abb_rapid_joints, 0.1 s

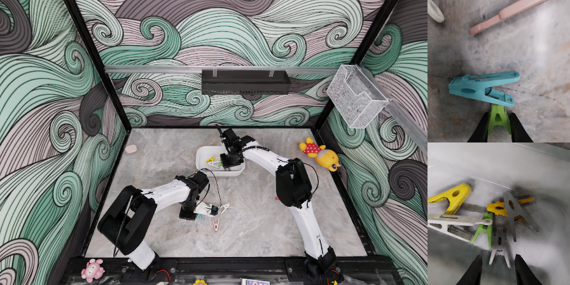R joints 34 137 116 -51 -1 16, 450 -4 43, 27 18 -95, 32 -94 -9, 37. L joints -34 94 49 -46 0 64, 209 164 13, 0 1 -100, -99 14 0, 25. Camera -118 74 872, 65 -1 -76, 0 -100 1
T_ROB_R: MoveAbsJ [33.6,136.9,116.4,-51.0,-0.5,15.8], vmax, fine, tool0;
T_ROB_R: g_MoveTo 36.7;
T_ROB_L: MoveAbsJ [-34.2,93.6,49.3,-46.4,-0.2,64.0], vmax, fine, tool0;
T_ROB_L: g_MoveTo 24.7;

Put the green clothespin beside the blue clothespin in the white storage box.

T_ROB_R: MoveAbsJ [32.9,135.5,118.2,-59.2,-1.0,15.7], vmax, fine, tool0;
T_ROB_R: g_MoveTo 37.8;
T_ROB_L: MoveAbsJ [-34.2,94.6,50.6,-49.2,-0.1,64.0], vmax, fine, tool0;
T_ROB_L: g_MoveTo 0.0;
